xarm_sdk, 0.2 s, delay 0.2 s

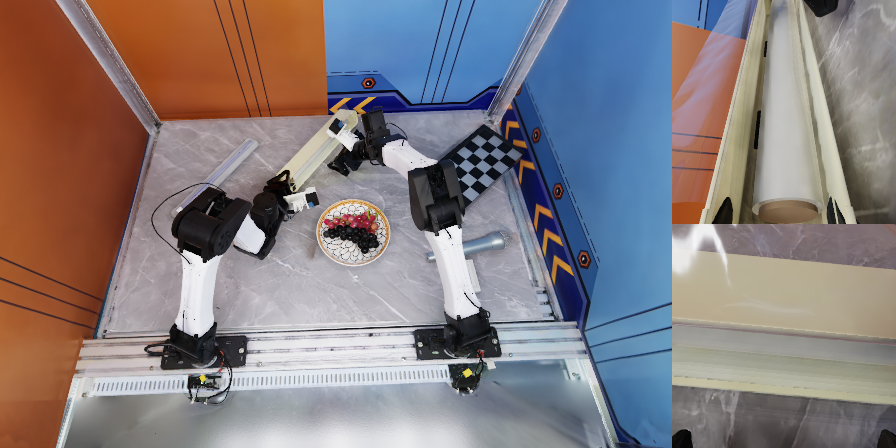R 574 -40 31, 40 65 -65, 86 -52 0, 94. L 474 111 46, 95 -27 -16, -22 -20 -96, 51. Camera -130 -19 900, 47 0 -88, -3 -100 -1
right.set_servo_cartesian([574.2, -39.8, 30.9, 179.9, -49.8, 58.8])
right.set_gripper_position(840)
left.set_servo_cartesian([474.3, 111.0, 45.9, -99.5, -14.1, -103.5])
left.set_gripper_position(460)

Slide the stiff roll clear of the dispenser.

right.set_servo_cartesian([574.2, -33.7, 18.7, 180.9, -49.3, 58.0])
right.set_gripper_position(850)
left.set_servo_cartesian([475.0, 122.1, 50.4, -93.9, 6.5, -103.9])
left.set_gripper_position(405)
